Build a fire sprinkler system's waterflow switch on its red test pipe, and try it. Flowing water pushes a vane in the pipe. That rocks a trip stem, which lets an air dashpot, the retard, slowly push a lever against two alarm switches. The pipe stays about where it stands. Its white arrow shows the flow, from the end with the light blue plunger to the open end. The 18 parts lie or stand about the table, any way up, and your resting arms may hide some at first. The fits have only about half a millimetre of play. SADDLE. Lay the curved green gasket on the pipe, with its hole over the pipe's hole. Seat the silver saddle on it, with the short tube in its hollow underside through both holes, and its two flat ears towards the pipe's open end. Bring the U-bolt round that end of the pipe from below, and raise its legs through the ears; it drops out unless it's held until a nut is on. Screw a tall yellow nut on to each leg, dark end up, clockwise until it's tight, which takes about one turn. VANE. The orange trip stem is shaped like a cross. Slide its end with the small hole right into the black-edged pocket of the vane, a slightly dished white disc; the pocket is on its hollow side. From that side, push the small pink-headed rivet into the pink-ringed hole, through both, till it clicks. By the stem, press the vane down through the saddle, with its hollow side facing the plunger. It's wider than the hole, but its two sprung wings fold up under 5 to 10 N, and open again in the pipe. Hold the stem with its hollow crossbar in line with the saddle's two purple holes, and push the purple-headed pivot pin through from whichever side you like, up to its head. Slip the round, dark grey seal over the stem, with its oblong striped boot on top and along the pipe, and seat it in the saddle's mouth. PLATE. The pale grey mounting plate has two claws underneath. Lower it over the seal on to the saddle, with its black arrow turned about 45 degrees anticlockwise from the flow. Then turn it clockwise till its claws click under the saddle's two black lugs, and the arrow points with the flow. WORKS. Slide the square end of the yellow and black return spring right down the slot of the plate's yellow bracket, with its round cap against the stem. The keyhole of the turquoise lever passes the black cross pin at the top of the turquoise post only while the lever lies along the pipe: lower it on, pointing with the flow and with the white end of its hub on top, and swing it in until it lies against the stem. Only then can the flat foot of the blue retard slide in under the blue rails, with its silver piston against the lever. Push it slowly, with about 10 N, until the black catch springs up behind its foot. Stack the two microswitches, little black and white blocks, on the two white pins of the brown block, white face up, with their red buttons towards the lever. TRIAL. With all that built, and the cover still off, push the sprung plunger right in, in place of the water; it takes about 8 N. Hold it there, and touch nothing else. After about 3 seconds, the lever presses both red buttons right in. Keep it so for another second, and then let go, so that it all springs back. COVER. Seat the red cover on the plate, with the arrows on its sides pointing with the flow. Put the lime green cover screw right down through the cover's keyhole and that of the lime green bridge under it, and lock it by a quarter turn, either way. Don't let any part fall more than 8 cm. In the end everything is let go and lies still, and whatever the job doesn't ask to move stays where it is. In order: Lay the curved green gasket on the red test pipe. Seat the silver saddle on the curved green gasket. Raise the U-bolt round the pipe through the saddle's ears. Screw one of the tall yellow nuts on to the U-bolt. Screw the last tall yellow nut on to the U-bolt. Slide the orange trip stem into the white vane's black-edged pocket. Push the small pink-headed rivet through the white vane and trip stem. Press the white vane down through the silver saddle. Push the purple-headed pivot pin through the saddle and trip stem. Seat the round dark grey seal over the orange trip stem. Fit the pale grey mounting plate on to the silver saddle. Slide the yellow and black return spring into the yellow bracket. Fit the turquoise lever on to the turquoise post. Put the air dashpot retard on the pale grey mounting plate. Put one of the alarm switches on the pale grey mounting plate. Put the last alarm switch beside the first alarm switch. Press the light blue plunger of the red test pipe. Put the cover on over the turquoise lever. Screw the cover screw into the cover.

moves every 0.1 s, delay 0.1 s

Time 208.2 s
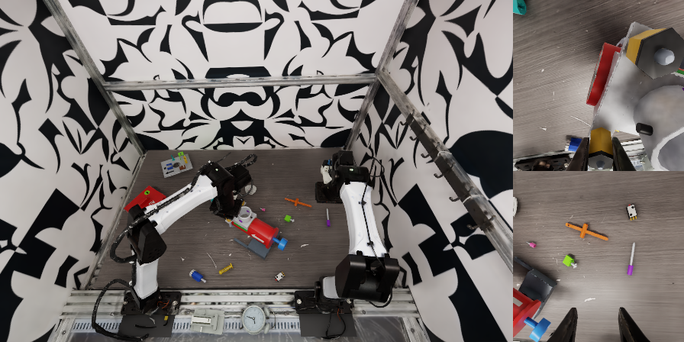C551 R555678361490595530599511500036 L467697350499600499594501466019

L500502500499538500500
L500502500499525500500
L500502499499516501500
L500502499500511501500
L500501500500508501500
